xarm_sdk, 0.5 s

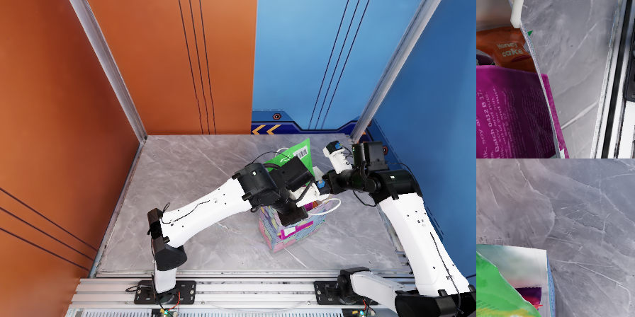R 286 -234 270, 58 26 -77, 38 -92 -3, 2. L 155 -118 282, 8 -55 -83, -98 -21 4, 3. Camera -138 51 879, 64 1 -77, 0 -100 -1
right.set_servo_cartesian([286.3, -234.2, 270.1, -178.1, -39.5, 21.1])
right.set_gripper_position(22)
left.set_servo_cartesian([155.3, -117.9, 282.0, 177.2, -33.6, -76.2])
left.set_gripper_position(25)

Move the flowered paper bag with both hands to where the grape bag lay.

right.set_servo_cartesian([351.2, -190.7, 294.8, -179.4, -45.5, 22.1])
right.set_gripper_position(0)
left.set_servo_cartesian([215.7, -73.2, 299.7, 182.5, -37.2, -78.4])
left.set_gripper_position(0)
